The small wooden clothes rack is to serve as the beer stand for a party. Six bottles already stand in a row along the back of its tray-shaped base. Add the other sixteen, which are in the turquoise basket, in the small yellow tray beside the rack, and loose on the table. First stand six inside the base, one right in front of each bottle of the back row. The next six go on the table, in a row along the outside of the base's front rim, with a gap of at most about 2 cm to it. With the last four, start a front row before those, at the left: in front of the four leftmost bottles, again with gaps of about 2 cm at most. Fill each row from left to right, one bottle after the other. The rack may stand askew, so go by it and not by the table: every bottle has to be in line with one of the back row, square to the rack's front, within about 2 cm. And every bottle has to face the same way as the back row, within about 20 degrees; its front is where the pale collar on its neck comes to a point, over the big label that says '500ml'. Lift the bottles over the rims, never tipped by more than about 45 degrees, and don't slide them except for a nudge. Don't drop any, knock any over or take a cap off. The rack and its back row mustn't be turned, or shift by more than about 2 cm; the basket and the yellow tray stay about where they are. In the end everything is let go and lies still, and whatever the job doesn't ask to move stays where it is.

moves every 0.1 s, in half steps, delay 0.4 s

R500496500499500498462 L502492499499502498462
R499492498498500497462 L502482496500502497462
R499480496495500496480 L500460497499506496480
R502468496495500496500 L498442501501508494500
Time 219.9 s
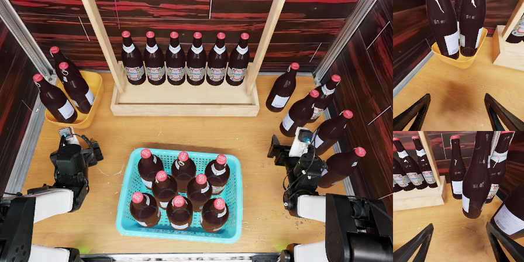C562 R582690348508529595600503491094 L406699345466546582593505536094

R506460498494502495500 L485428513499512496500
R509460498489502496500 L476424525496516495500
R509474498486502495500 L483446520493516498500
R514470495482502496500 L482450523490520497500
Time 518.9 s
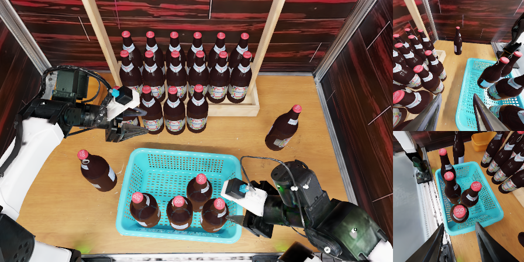C562 R524655284435573522532499595056 L471649336588544516518500402055

R467514522506504505500
R473506520506504508493
R476500518506502508493
R482494513506502508482
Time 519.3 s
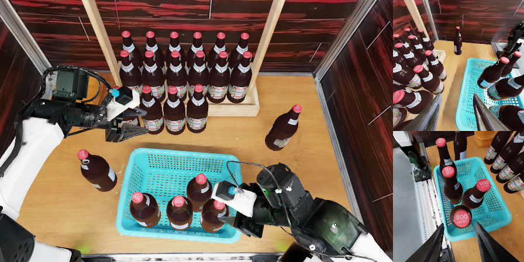C562 R521661284436574521531500595056 L471649336588544516518500402055

R486490511505500506485
R489490508505500506492
R490490507504500505500
R490490507504500505500
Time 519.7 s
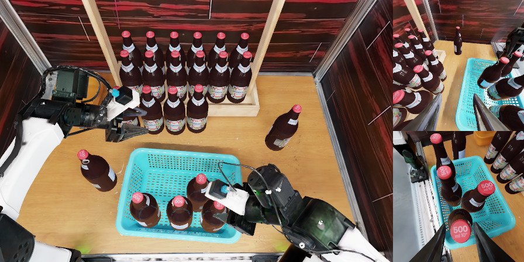C562 R518664286436574522532500595047 L471649336588544516518500402055

R492490506
R492492506504500505486
R494492502502500503486
R496494501501500502492
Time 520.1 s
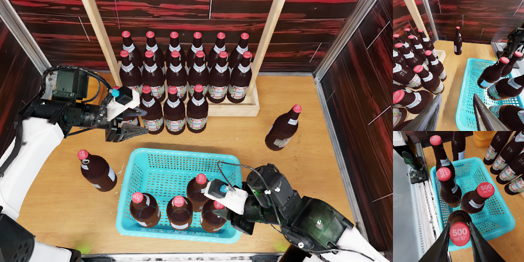C562 R517664286436573522532499595036 L471649336588544516518500402055

R497494502501500502493
R497494502501500502493
R497496502501500502493
R490478507506500508472
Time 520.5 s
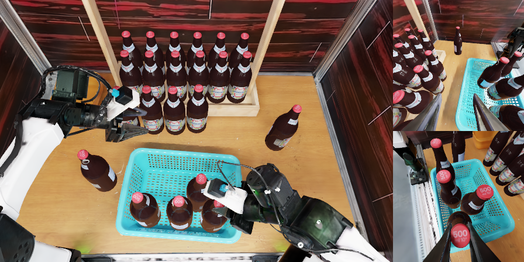C562 R517664287435573523532499595029 L471649336588544516518500402055

R483462510511498514490
R483462510511498514490
R483464510511498514490
R483466510510498513490
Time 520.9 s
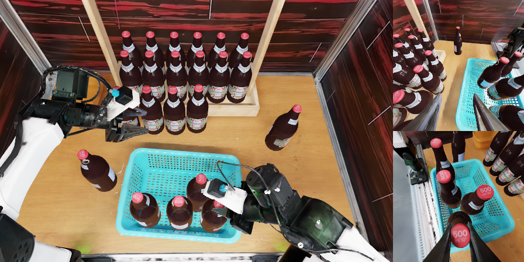C562 R517664287435573523532499595029 L471649336588544516518500402055

R483466510510498513490
R483468510510498513490
R483466510510498513490
R483468510510498513490
R483468510510498513490
R484470509510498513490
R484470509510498510490
R486470508510498510490
R487470510510498510490
R494462509508506507490
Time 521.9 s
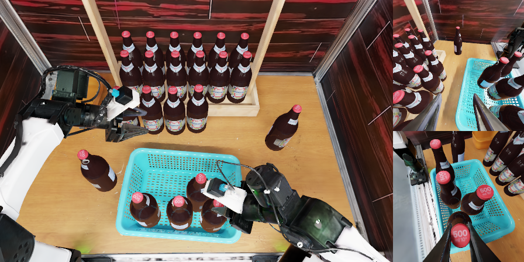C562 R516664287435573523533499594029 L471649336588544516518500402055

R499452508506512505490
R502424503506520505490
R508402501506528505490
R516400501505532504490
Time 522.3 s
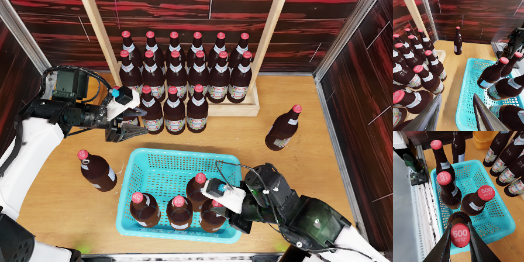C562 R516664287435572523532499595029 L471649336588544516518500402055

R521412505503534500490
R526446505498530494490
R531476502496526488490
R532500503495520486490
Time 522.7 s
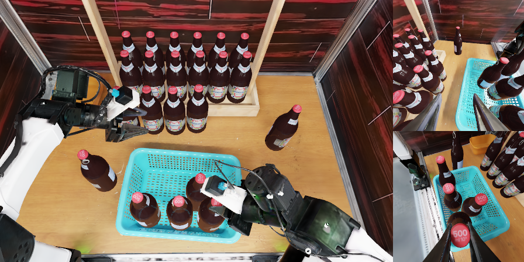C562 R514654285434570527537499593029 L471649336588544516518500402055

R531510502498516487490
R530512503497512490490
R527508503498510491490
R522506503500508493490
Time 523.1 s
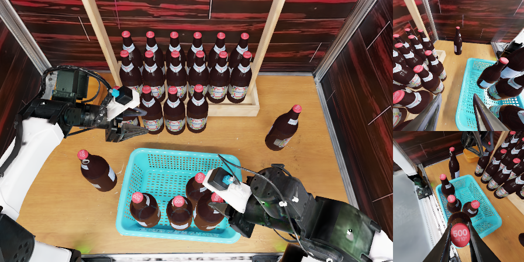C562 R513643285434568533545500589029 L471649336588544516518500402055

R522504503500508493490
R520502503500508493490
R516500501501506494490
R510500500
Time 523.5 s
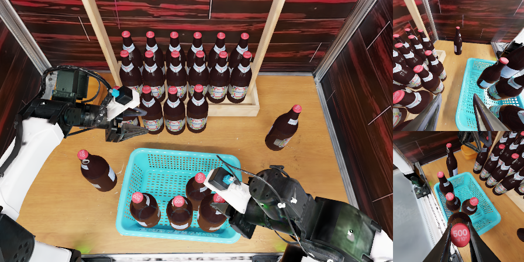C562 R515643285437570533547500588029 L471649336588544516518500402055

R506500501
hold
hold
hold
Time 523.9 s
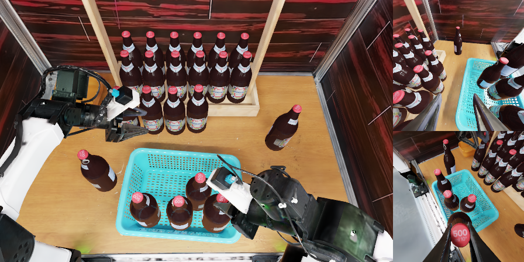C562 R517644285440572535550499587029 L471649336588544516518500402055

hold
hold
hold
hold
R500488500500502500490
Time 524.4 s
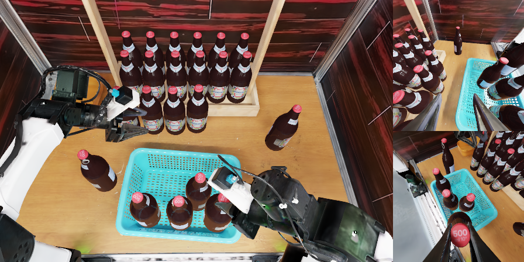C562 R517644285441572535550499586029 L471649336588544516518500402055

R502476499500506500490
R507452500502514499490
R512440503500522497490
R526436515499532496490
R543440528498538494490
R558460549497542490490
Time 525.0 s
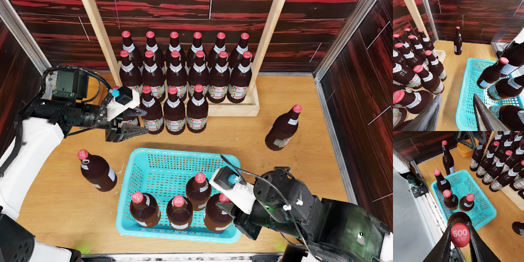C562 R518641284440572536551499586029 L471649336588544516518500402055

R568480564495542486490
R553504555497532485490
R538516561497526485490
R523516565496520488490
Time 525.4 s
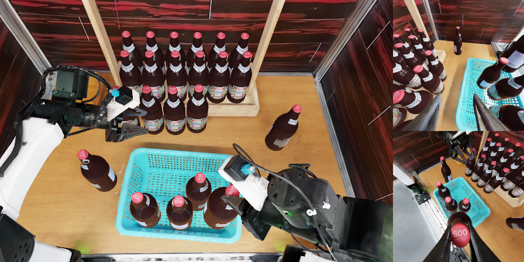C562 R520626285441569543560501580029 L471649336588544516518500402055

R514512569494518492490
R509506583499520496490
R503502588500518497490
R498502581503514500490
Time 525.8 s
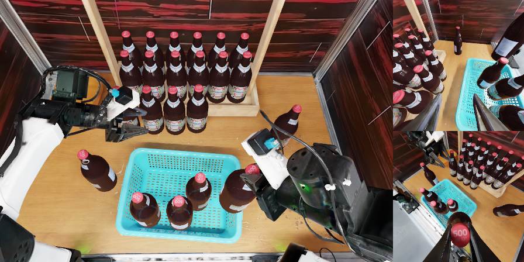C562 R529623294453570554575499566029 L471649336588544516518500402055

R493498588506514501490
R493498595507516502490
R493496582507514502490
R495496588507516502490
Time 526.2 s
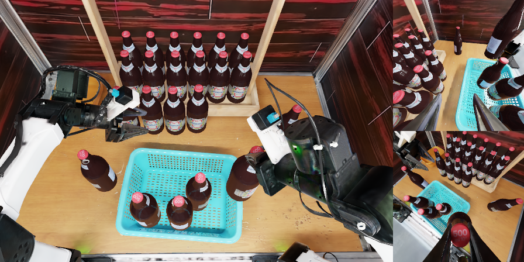C562 R533624303462573556583499556029 L471649336588544516518500402055

R497496594508520501490
R500496577507516500490
R503498585508520501490
R507498590508524501490
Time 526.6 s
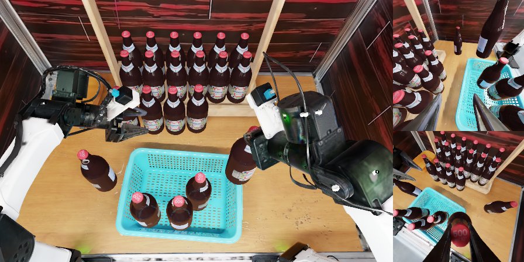C562 R533625317468574560588500547029 L471649336588544516518500402055

R510500597507528502490
R510502604508530501490
R510506602510532500490
R512506593510532500490
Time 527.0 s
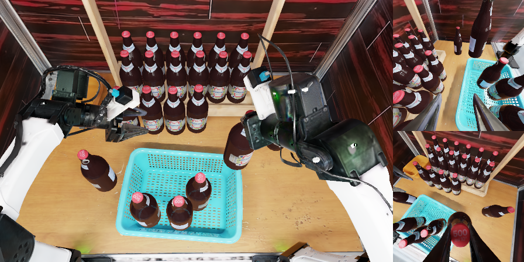C562 R533625327473573563592499540029 L471649336588544516518500402055

R514508587510530500490
R516510583508530501490
R517512577510530500490
R519514573509530498490
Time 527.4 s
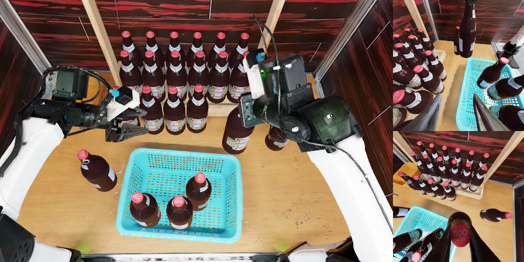C562 R533627339480573565595499530029 L471649336588544516518500402055

R517514567509528498490
R518514564509528498490
R518514561509526498490
R518514559509526498490
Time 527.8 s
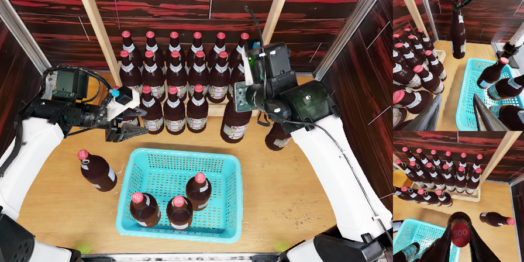C562 R533630350487573567598499519029 L471649336588544516518500402055

R516514555509524498490
R515512551509522498490
R519504539508518497490
R518502534508516497490
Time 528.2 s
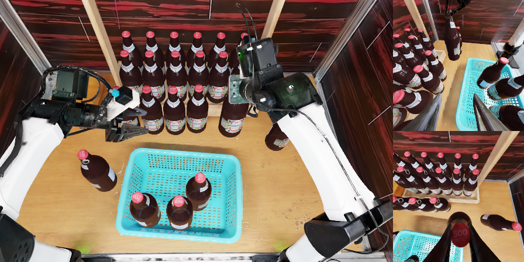C562 R533635358494573568600500509029 L471649336588544516518500402055

R520500530508516497490
R520500530508516497490
R520502530508514497490
R519504529506514495490
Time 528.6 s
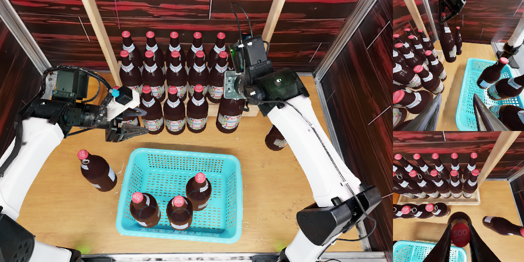C562 R532639364497574568600500504029 L471649336588544516518500402055

R519502529506514495490
R517502527506514495490
R519502526506514495490
R520500520506512495490
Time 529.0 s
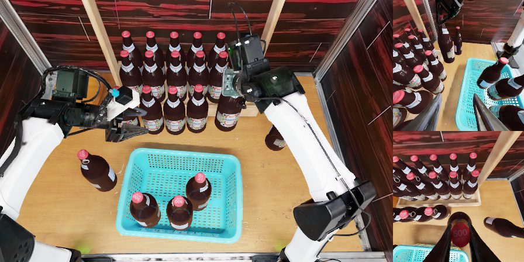C562 R532640366498573568600501501029 L471649336588544516518500402055

R522496516506512495490
R522492513506510495490
R522492513506510495490
R522490513506510495490
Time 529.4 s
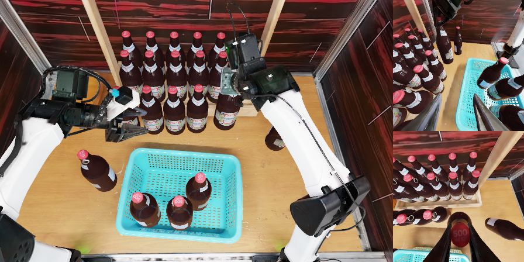C562 R531642369499574568600501499029 L471649336588544516518500402055

R521490512506510495490
R518492511506510495490
R514494509505508496490
R508498504
hold
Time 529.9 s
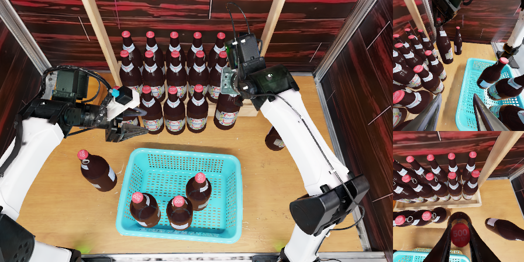C562 R531643369500574567600502499029 L471649336588544516518500402055

hold
hold
hold
R488510501
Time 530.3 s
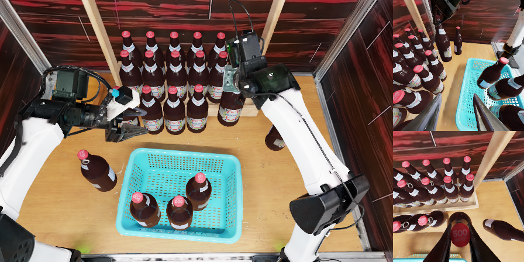C562 R534641370504572570600500494029 L471649336588544516518500402055

R481518501
R474534505
R466548505
R466564505
R472574506
R482574506
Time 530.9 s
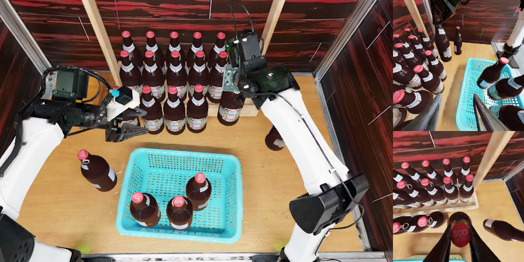C562 R534642371505571570600500493029 L471649336588544516518500402055

R489568508
R490558507
R490552507
R492548503
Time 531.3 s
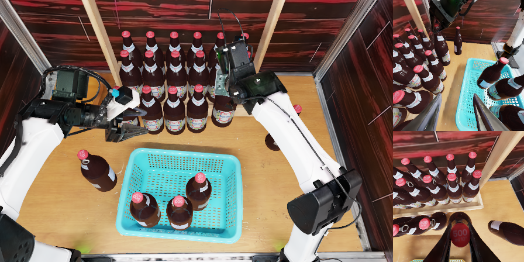C562 R529648372504571570600501494029 L471649336588544516518500402055

R493546500
R495536496
R496532495
R496530495
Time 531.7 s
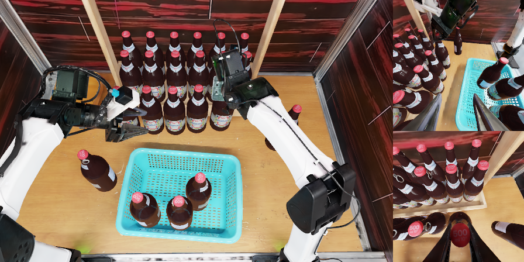C562 R528655373504572570600500493029 L471649336588544516518500402055

R495530494
R497532492
R498532491
R500532490
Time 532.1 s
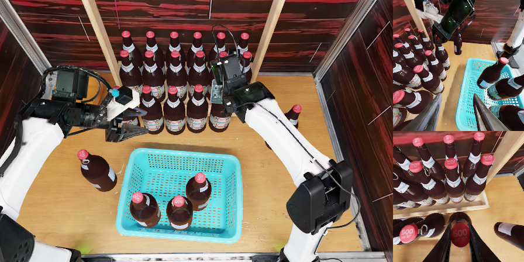C562 R528660374504571570600501493029 L471649336588544516518500402055

R500530490
R500524490
R497518490
R498514491
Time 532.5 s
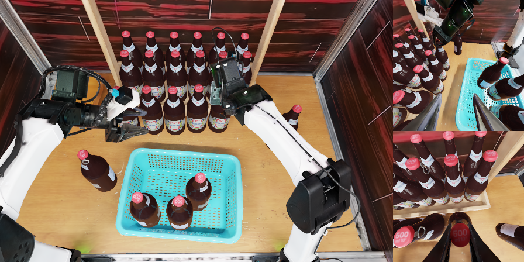C562 R528662375504571570600501493029 L471649336588544516518500402055

R498514491
R499514488
R499514488
R500514487
